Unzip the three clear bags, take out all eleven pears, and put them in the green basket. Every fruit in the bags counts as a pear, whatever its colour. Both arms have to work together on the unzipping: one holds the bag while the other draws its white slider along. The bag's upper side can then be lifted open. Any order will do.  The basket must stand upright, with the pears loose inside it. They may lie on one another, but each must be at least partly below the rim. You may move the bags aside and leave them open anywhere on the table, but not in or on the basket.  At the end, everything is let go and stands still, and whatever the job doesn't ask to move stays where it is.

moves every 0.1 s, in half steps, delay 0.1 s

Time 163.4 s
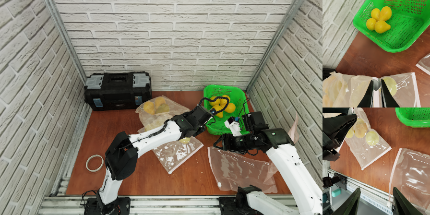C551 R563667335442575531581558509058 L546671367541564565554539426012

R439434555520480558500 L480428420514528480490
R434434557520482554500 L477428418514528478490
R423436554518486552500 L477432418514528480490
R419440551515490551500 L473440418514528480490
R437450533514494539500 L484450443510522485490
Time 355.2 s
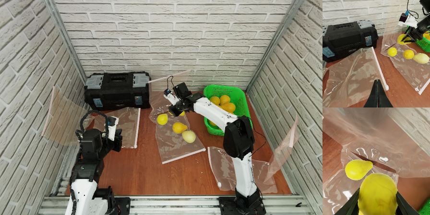C551 R517689400464581546569490571053 L454661352531536588595497468000

R501520494
R501520494494500497500
R502518496
R502516496
R502514496
R502512496
R502506498
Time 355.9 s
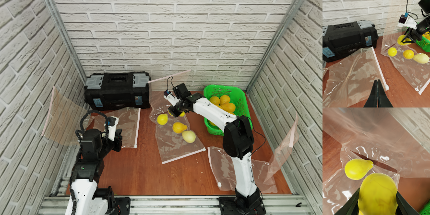C551 R517691400465582544569491572053 L454661352531536588595497468000

hold
hold
R498492502
R498492504
R498494502
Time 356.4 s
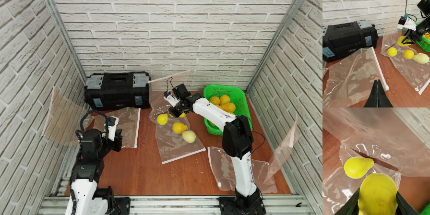C551 R517692399465583543569491572053 L454661352531536588595497468000

R498496502
hold
hold
hold
hold
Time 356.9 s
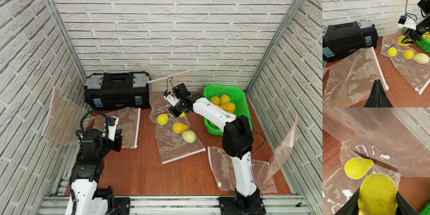C551 R517691399465583544569491572053 L454661352531536588595497468000

hold
R526464501500506502500
R551428503500512502500
R583408503500518504500
R609392507503522506500
R617404502503526508500
R608426497503528508500
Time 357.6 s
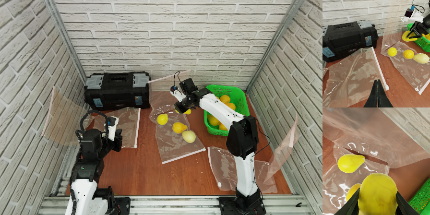C551 R531681402469583546577493564053 L454661352531536588595497468000

R593454490501526506506
R591480486496524504500
R591492486496524504500
R591490488498524504500
R596484492501524506500
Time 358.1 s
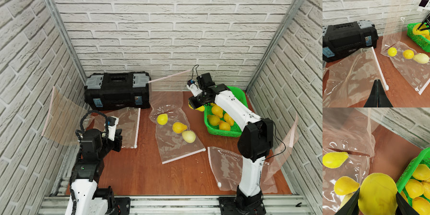C551 R549678403475583549586496550052 L454661352531536588595497468000

R592476498505524506500
R588474499507522507500
R586476499507522507500
R588478499507522507500
R587476501507522505500
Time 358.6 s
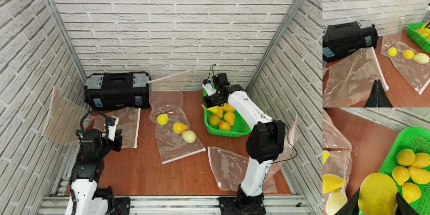C551 R568678404481584552594499535052 L454661352531536588595497468000

R587478501507522505500
R586478499507522505500
R586478499507522505500
R586478497507522505500
R586478499507522505500
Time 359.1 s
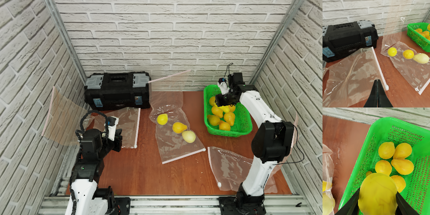C551 R585678406487583554598501521052 L454661352531536588595497468000

R584478499507522505500
R587480501505524506500
R585482505505526506500
R585484509505526506500
R571516521502520504500
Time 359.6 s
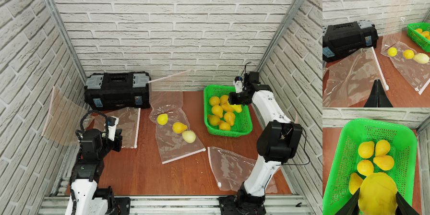C551 R605675407495581558600504503052 L454661352531536588595497468000

R555544528498512504500
R540558536496506502500
R523536532
R511524525
R506514519510500499500
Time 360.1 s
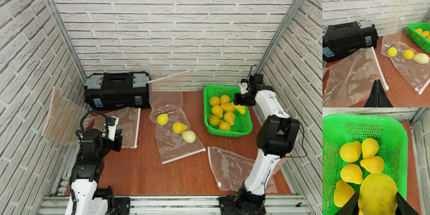C551 R612685411497584554600506497052 L454661352531536588595497468000

R506516517510500499500
R503528510
R502532504
R502532504
R502526502
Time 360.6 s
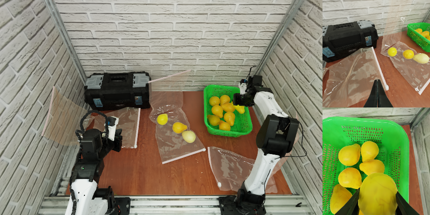C551 R613687413497582557600505497052 L454661352531536588595497468000

R502524502
R502526502
R502530500
R502532498
R502528498
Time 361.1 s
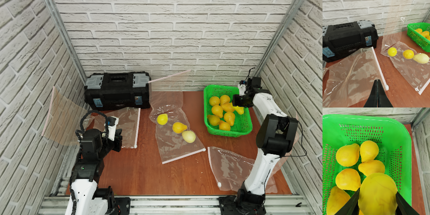C551 R613690414498582558600505497052 L454661352531536588595497468000

R502522498
R502516500
R502516498
R502516498
R502516496
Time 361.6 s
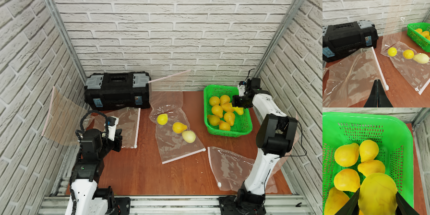C551 R613691414498581558600505497052 L454661352531536588595497468000

R502514496
R502508498
hold
hold
hold
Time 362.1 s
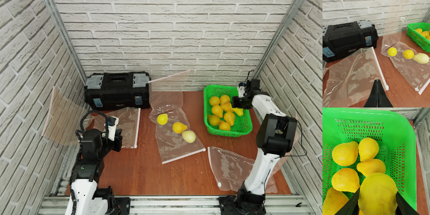C551 R613692414497582558600505497052 L454661352531536588595497468000

hold
hold
R500500498498500500516
R500500500498500500516
R500500500500500500510
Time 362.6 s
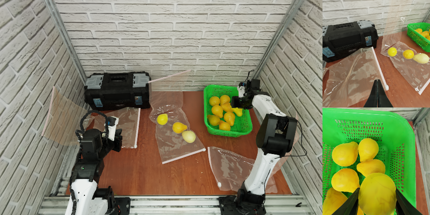C551 R613692414497582558600505497067 L454661352531536588595497468000

hold
hold
hold
R498458482
R496418464
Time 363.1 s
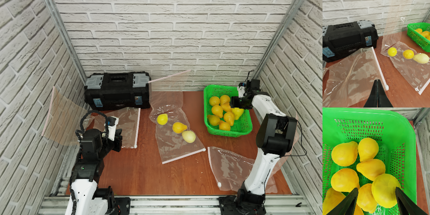C551 R613693413497582557600505497067 L454661352531536588595497468000

R483394437500498500515
R470368421504498498515
R453384431506480495508
R441426440502464496500
R423478452491450495500
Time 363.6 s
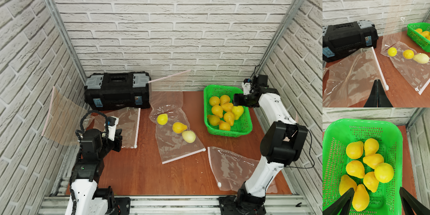C551 R610674403496580560600504501082 L454661352531536588595497468000

R409506455487442493500
R399504456489438493500
R397494456493438493500
R399482456497438492500
R399476456499438492500
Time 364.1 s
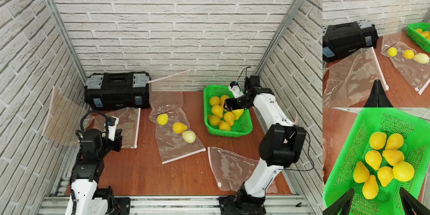C551 R593678397480585548594503534082 L454661352531536588595497468000

R401478456499438492500
R403480456497438492500
R405482458497438494500
R409480459497438494500
R412480465499438494500
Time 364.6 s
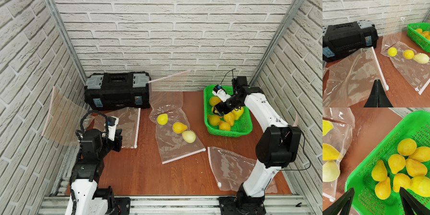C551 R576678391468587536576501565082 L454661352531536588595497468000

R414488467497438494500
R418502466493438495500
R422510466491438493500
R418516464493446495500
R413518461494456497500
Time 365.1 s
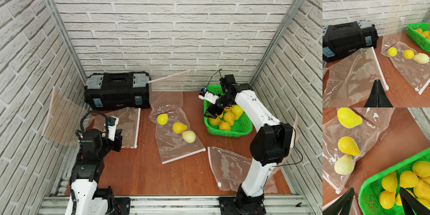C551 R562678387461589522548499587082 L454661352531536588595497468000

R414518463496464498500
R416530467496470498500
R420542470494476499500
R425550476494478499500
R446538484496484498500
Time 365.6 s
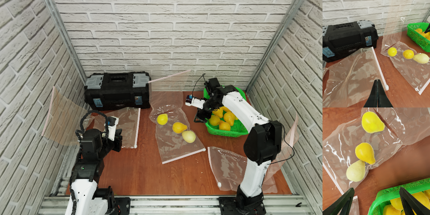C551 R546683382459590513531501595082 L454661352531536588595497468000

R456534486498488498500
R463530488500488498500
R461530488500488498500
R471526489498490498500
R477524490498492498500
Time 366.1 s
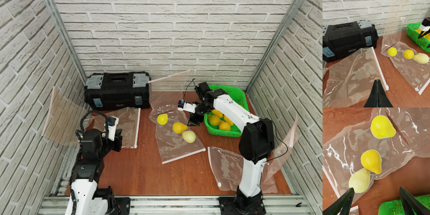C551 R538689381458590510524501597082 L454661352531536588595497468000

R481522490498494498500
R479522488498492498500
R478522486498492496500
R478522486498492496500
R480520486498492496500
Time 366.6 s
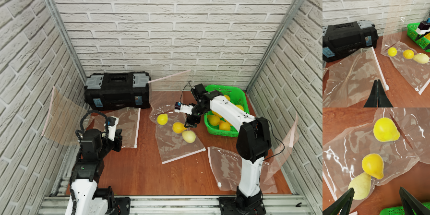C551 R535691380457590509522501598082 L454661352531536588595497468000

R483520488498494496500
R489518487496494496500
R493516489498496496500
R497512490
R497508490
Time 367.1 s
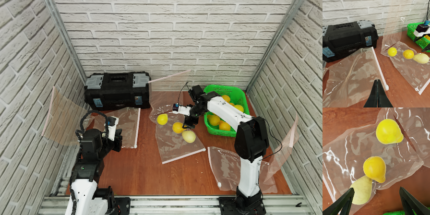C551 R534693380457590508520501598082 L454661352531536588595497468000

R497508488
R497508488
R497506490
R499502494
R502502496
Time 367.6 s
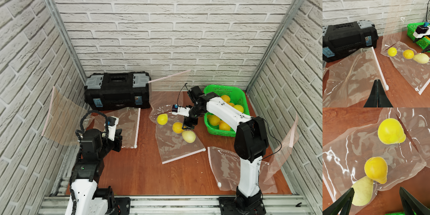C551 R533693379458591507519501598082 L454661352531536588595497468000

R504502498
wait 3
R496512502496486500500
R491524507496472500500
R485534512494462501500
R481534512494456503500
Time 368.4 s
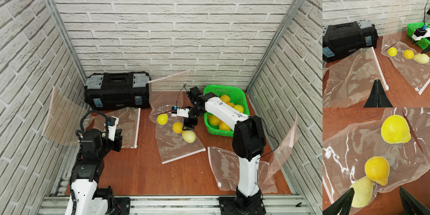C551 R532698380460592501510503599082 L454661352531536588595497468000

R477534508496462504500
R474538505497472506500
R474542501499484506500
R472544505499492508500
R468540505501496508500
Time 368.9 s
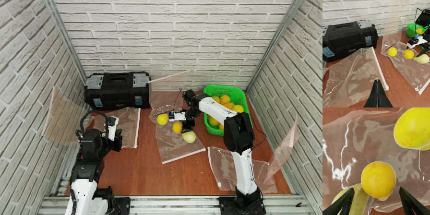C551 R530707381462592492494506600082 L454661352531536588595497468000

R468542503501496508500
R476530500501498506500
R482516502501500506500
R488504503501500506495
R488500503499500506495
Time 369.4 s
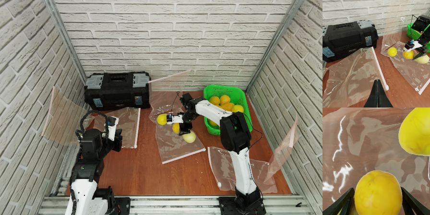C551 R528713381461592493492505600080 L454661352531536588595497468000

R490500501499500506492
R490500501499500506492
R492500501499500506492
R494500501498500504492
R496500500498502502492
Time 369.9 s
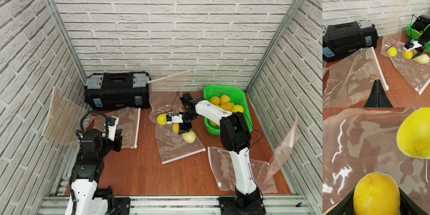C551 R527713381459591492492505600067 L454661352531536588595497468000

R500500500498502500494
hold
hold
hold
hold
hold
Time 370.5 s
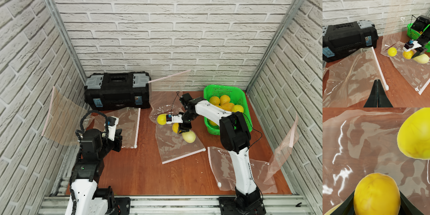C551 R527713381459591492492505600060 L454661352531536588595497468000

hold
R500498502500500500495
R500498500500500500495
R500498500502500500492
R500498500502500500492
R500498500502500500492
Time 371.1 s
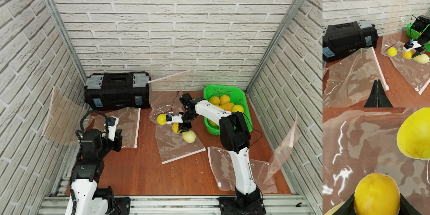C551 R526713381459591492492506600056 L454661352531536588595497468000

R500500500502500500495
R500500500502500500495
R509456491502500500506
R518412482
R525372473
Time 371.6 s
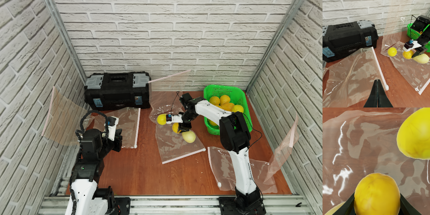C551 R527712380459591490492507599056 L454661352531536588595497468000

R527336473
R520364484506498501500
R517414486
R516468484
R514492484
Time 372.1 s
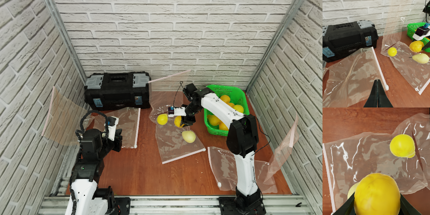C551 R529692378458590493492505600056 L454661352531536588595497468000

R511490493
R510490495
R508490499
R504488502
R502488502
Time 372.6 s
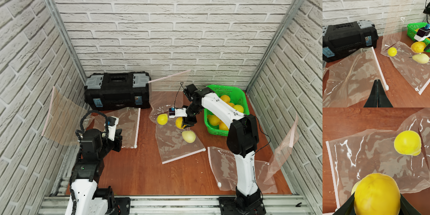C551 R530693376459591490492507599056 L454661352531536588595497468000

R500488502
R498488504
R498490504
R498490504
R500494502
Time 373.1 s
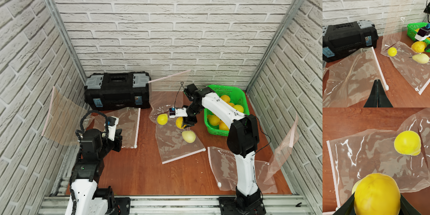C551 R530692376459591491491506599056 L454661352531536588595497468000

hold
hold
hold
R500504502
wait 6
R525468493502510502500
R553434488506520501500
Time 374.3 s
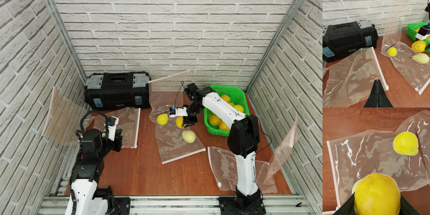C551 R530691377459591492492505600056 L454661352531536588595497468000

R586414495510528501500
R603408503512532501500
R600444514508536501500
R590482519504540500500
R579510526502540500500
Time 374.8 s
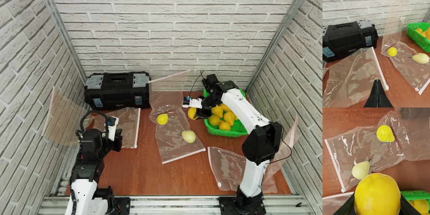C551 R549674380457589511513494599056 L454661352531536588595497468000

R573512541506538499500
R572504551510536501500
R572500557514536503500
R572500555514536503500
R572500555514534503500
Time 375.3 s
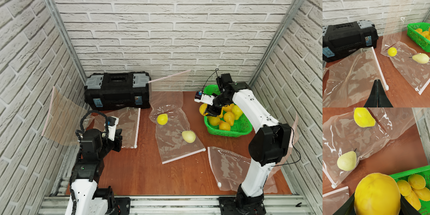C551 R564675388461589525535490593055 L454661352531536588595497468000

R570498557514534503500
R572500557514534503500
R572502559514536503500
R573506561514536503500
R573510561514536503500
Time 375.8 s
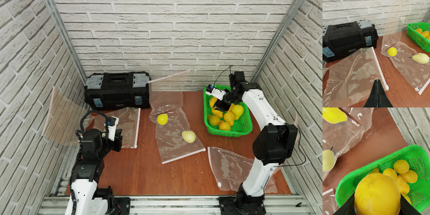C551 R578673398467585541555482582055 L454661352531536588595497468000

R573514563512536503500
R575520565512536503500
R573524567510536503500
R576518571512536503500
R576510575514536503500
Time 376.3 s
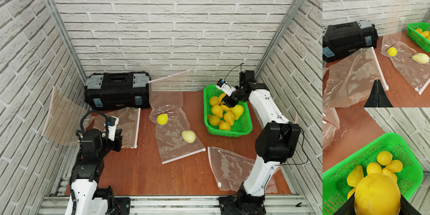C551 R592675407477582553571477567055 L454661352531536588595497468000

R578504574516536502500
R578504574518536502500
R578508572518538502500
R576520577516536502500
R573528581516534502500
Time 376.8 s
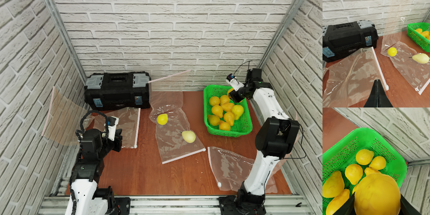C551 R607675418489577563584473548055 L454661352531536588595497468000

R569534579514532503500
R550552571512522501500
R530560561510514501500
R516562553508508501500
R509554545506506501500
